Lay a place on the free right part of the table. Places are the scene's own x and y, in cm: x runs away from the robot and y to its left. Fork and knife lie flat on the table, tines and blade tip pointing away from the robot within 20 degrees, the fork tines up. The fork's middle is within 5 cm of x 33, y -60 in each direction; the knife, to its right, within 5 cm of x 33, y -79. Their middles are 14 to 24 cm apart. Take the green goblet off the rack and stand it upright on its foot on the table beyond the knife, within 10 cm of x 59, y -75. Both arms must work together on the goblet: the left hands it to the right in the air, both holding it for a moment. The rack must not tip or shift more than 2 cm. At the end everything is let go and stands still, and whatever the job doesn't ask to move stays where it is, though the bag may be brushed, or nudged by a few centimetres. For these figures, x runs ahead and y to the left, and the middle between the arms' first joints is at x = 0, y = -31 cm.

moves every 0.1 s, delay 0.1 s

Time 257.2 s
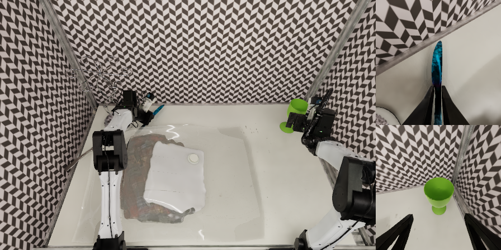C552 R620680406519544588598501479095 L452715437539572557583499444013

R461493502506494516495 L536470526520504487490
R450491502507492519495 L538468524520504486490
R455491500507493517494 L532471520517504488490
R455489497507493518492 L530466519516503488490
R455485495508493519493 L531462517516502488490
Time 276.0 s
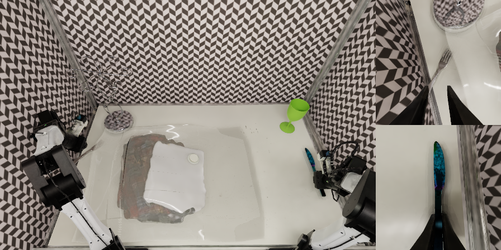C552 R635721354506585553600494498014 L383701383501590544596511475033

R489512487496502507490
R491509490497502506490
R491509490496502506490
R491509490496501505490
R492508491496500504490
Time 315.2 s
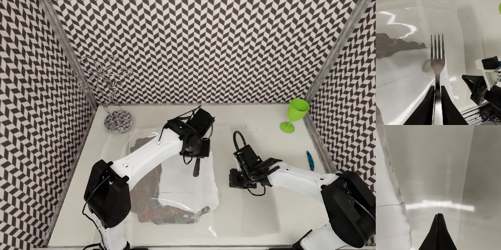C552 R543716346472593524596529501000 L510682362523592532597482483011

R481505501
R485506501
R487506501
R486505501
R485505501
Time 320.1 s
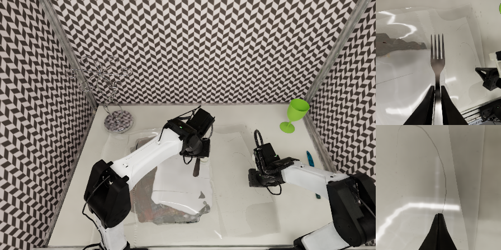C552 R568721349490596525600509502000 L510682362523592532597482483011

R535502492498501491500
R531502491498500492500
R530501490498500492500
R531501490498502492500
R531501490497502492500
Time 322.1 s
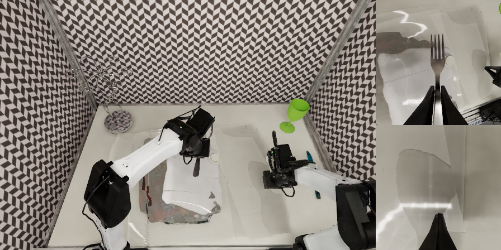C552 R584721347498597524600501502000 L510682362523592532597482483011

hold
hold
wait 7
R498500500500500500514
R498500500500500500508
R499499500500500500515
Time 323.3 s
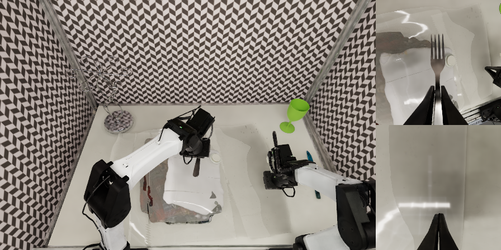C552 R584721347499597524600501502006 L510682362523592532597482483011

R500500499500500500509
R499497498500500500511
R500495497499501499507
R499487497499501499507
R498478498499501499507
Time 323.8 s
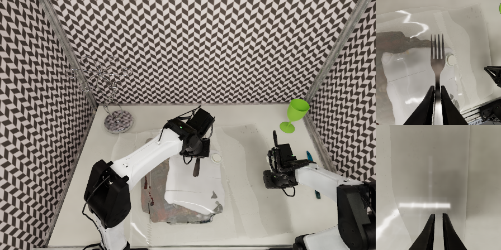C552 R584720347498597524600501502016 L510682362523592532597482483011

R497471499500501499508
R496465502502501500507
R495468504503500500507
R493472505503500501507
R493480505503500501506
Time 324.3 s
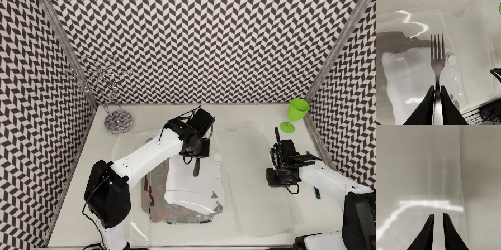C552 R584713345500598521600499501019 L510682362523592532597482483011

R492484507504500502506
R492486508505500502506
R492486510506500502505
R492486511506500502505
R492486512507500502505
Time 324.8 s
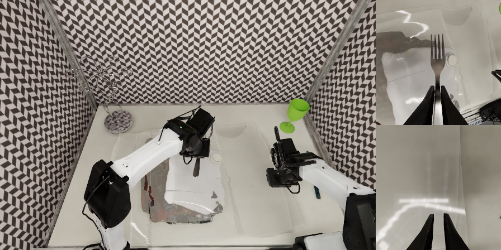C552 R585711344501598518600499501020 L510682362523592532597482483011

R494488511506500503505
R494492508504500503505
R494496505503499503505
R495498503501499502505
R495499502501499502505
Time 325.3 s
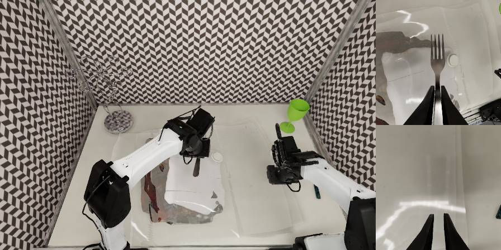C552 R584708346502597522600499500020 L510682362523592532597482483011

R496500502501499502505
R496500502501499502505
R497500502501499502505
R498500501500499501505
R498500500500499501505
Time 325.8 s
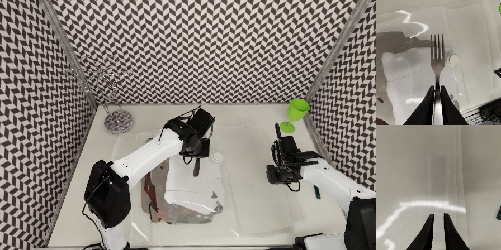C552 R584708346501597523600499500020 L510682362523592532597482483011

R499500500500499501505
R499500500500499501505
R500500500500499500505
R500500500500500500505
R501500500500500500505
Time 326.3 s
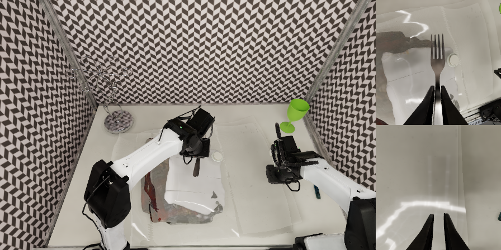C552 R583708346500597523600500500020 L510682362523592532597482483011

R501500500500500500505
R498500500500500500514
R495500499500500500514
R492500499500500500529
R489500499500501500528
R487500500500501499540
R488500500500502499540
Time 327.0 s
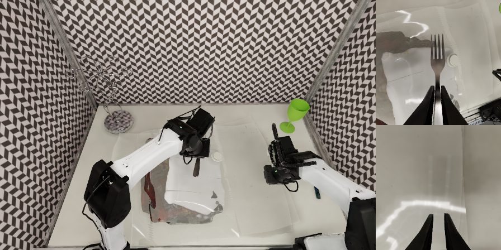C552 R580708346498597523600501503022 L510682362523592532597482483011

R493500501500503499540
R495502501499503499540
R495502501499503498540
R494503501499503498540
R494503500499502498540
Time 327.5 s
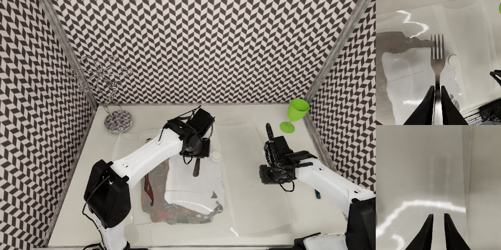C552 R576707346497597524600502503022 L510682362523592532597482483011

R495504500498503498540
R497504500499503497540
R499504501499502497540
R502504500499502497540
R504504501499502497540
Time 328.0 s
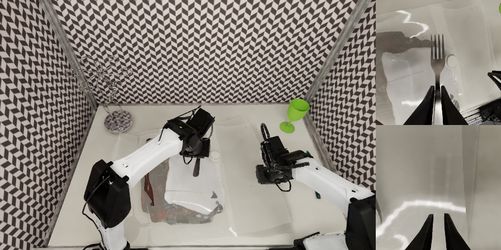C552 R573707346497597524600503503022 L510682362523592532597482483011

R504504501499502497540
R503504500499502497540
R503503500499502498540
R502502501499502499540
R501501501499501499540
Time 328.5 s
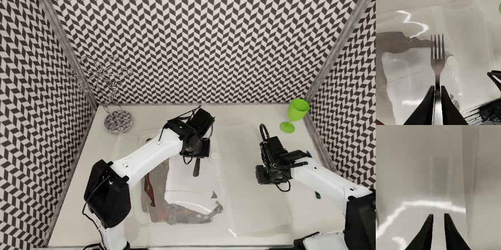C552 R573708346499597524600501502022 L510682362523592532597482483011

R501500500500501500540
R501500499500500500540
R501500499500500500540
R501500498500500500540
R501500498500500500487
R501500498500500500487
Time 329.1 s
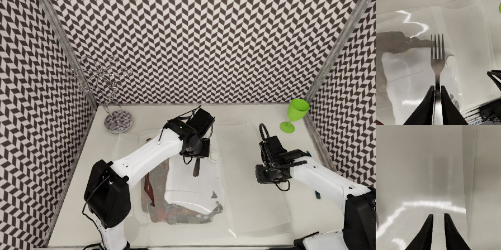C552 R573708347499597523600500501022 L510682362523592532597482483011

R501500498500500500488
hold
hold
hold
R500500500
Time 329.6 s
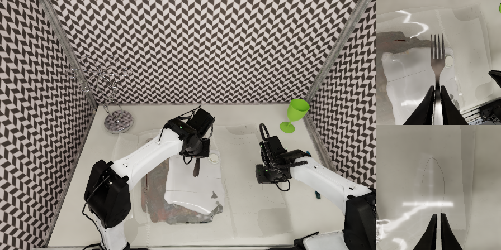C552 R573708347499597524600501501009 L510682362523592532597482483011

R500500500
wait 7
R499498501501497500500 L498497500
R498497502502494501500 L496493500
R496493502504487501506 L492484500
R494489502505481502506 L489475499
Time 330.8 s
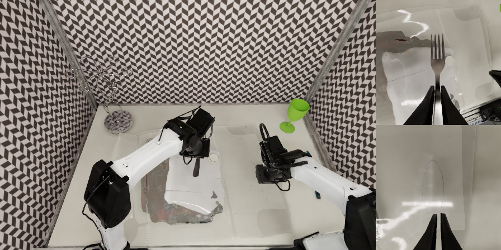C552 R573708347499597524600500503010 L510682361523592532597482483011

R491485502506476503512 L485465501
R491484502506473504509 L482459501
R490485502506471504513 L480457498
R489484502506470504509 L479457496
R487484501507469504513 L480461494
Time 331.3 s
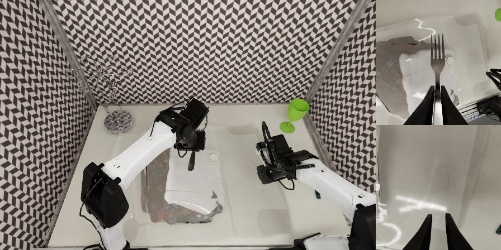C552 R572703347491596528595500530028 L505672363523592533597482484011

R487483502507469505509 L480464494
R486486502506469506512 L484472493
R485488502506469507507 L488478493
R482492501505468508510 L492487493
R481495500505468508507 L495491495
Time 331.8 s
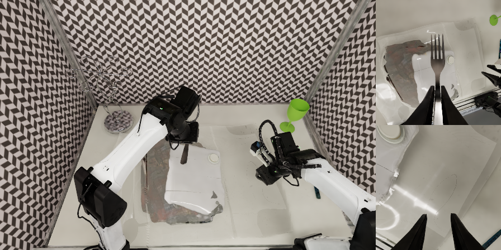C552 R569700348479593529580500560047 L499662363522592533597482483011

R481496500504468509510 L497492497
R481498500503468509506 L498491499
R481498500503469510509 L498491500
R480498498503468510506 L498491500
R480498497503468511510 L499492500
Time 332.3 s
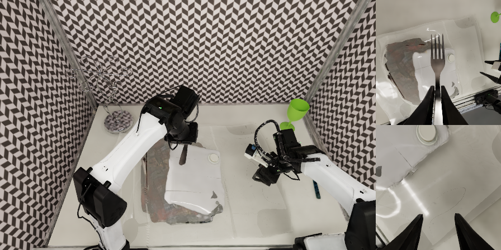C552 R565699349464591522554501584061 L498661362522592531597482483011

R480497497503468511507 L499494499
R481497496503469511509 L500495499
R482497495503469511506 L500497499
R482499494502471511508
R481501493501473511506
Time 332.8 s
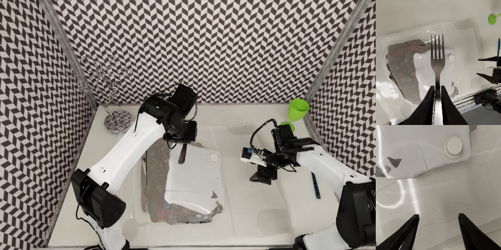C552 R560700350452587510521500598075 L498659362523592533597482482011

R479508492500479509500
R477514492500485508500
R476519493499491507500
R474524493499494507500
R474527493498497506500
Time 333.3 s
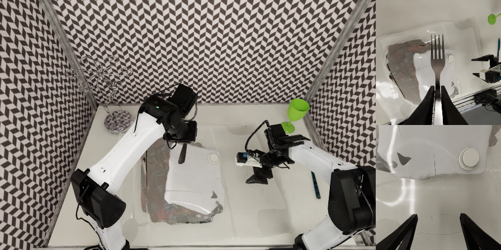C552 R555704350448585502501498600079 L498659362523592533597482482011

R475527494498499505500
R475520497499500505500
R477515497498501505500
R480512495497501504500
R481512493496501503500
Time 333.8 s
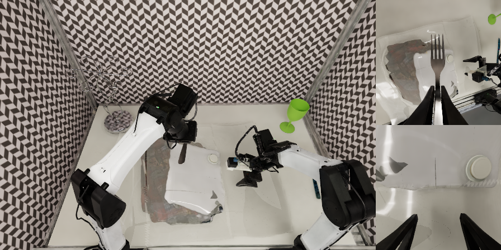C552 R546710351445584503499496600079 L498659362523592533597482482011

R482511491495500502500
R482511490495500501500
R482511491496500501500
R482511493496500501500
R483511494497500500500
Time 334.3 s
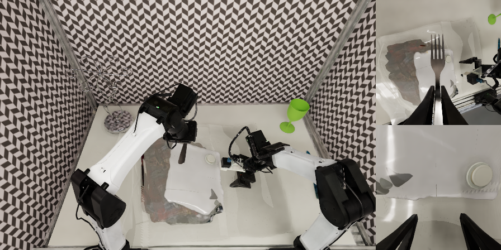C552 R540710350444583502499497600079 L498659362523592533597482482011

R484511495497500500500
R487511496
R487511497
R487511497
R486510497
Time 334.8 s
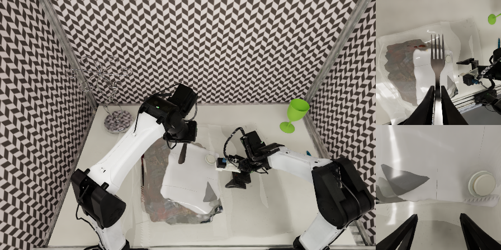C552 R536711349444583501500499600079 L498659362523592533597482482011

R489511497
R490511497
R491511497
R492511497
R493511497
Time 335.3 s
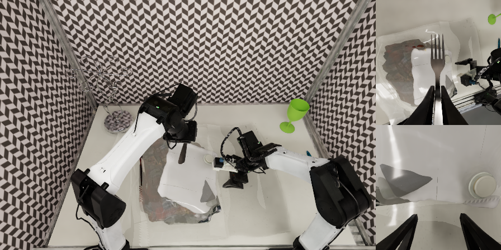C552 R534711349444583501501499600079 L498659362523592533597482482011

R494511497
R494511497
R495510497
R496509496
R497509496
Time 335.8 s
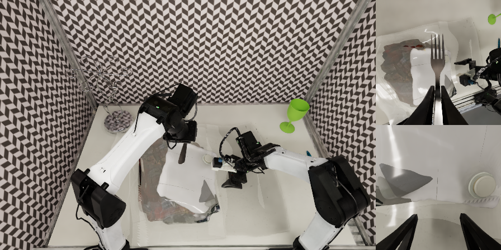C552 R533711349443582501501499600079 L498659362523592533597482482011

R497509496
R497509496
R497509496
R497509496
R497509496
R497509496
R497509496
R497509496
R499506496
R501503496
R507495497498498500500
R512488497497497499500
R521482498497497498500
R527479497497497497500
R538481497497498494500
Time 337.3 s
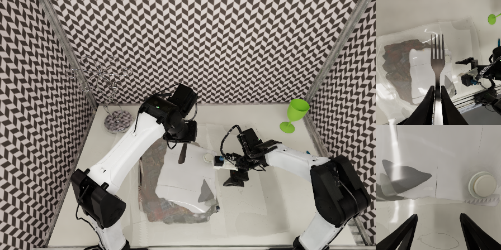C552 R535709350445584500499500600079 L498659362523592533597482482011

R543482497499498491500
R533485496500498493500
R535488495500497492492
R539490496499497490492
R535490498500498491495
